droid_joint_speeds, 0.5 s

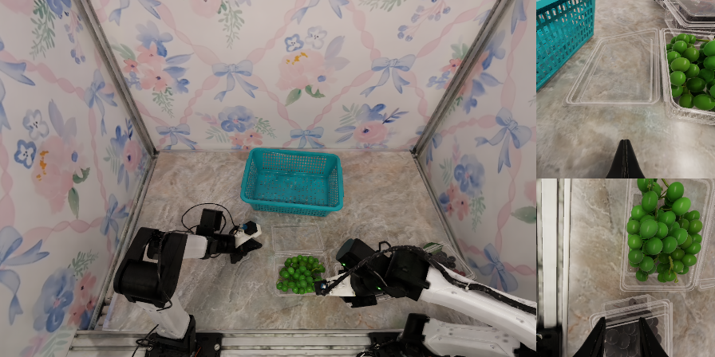R joints 57 61 48 -59 -1 -42, 120 -121 121, 17 27 -95, 97 12 20, 29. L joints -10 97 34 7 54 50, 283 112 40, 17 -86 -48, -98 -19 1, 0. Camera -122 78 888, 63 0 -78, 0 -100 0

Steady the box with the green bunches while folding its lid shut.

[-0.01, 0.01, 0.00, 0.00, -0.02, -0.02, 0.68, 0.00, 0.00, 0.00, 0.00, 0.00, 0.00, 1.00]
